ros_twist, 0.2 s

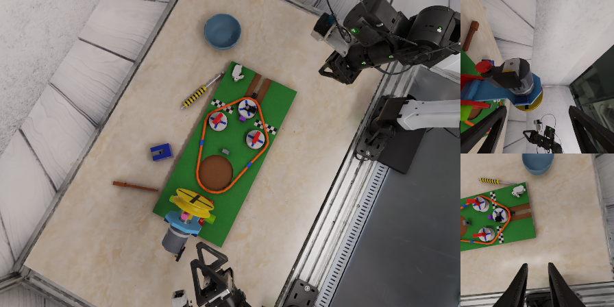R 242 -307 196, 42 0 -91, -19 -98 -9, 32. L 312 229 220, 87 -48 14, -8 14 99, 92. Camera 318 72 845, 6 -12 -99, -89 -46 0

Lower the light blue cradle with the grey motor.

right_twist: {linear: {x: 0.000, y: 0.000, z: 0.000}, angular: {x: 0.00, y: 0.00, z: 0.00}}
right_gripper: {position: 0.032}
left_twist: {linear: {x: 0.026, y: 0.021, z: -0.077}, angular: {x: -0.08, y: 0.22, z: 0.14}}
left_gripper: {position: 0.093}
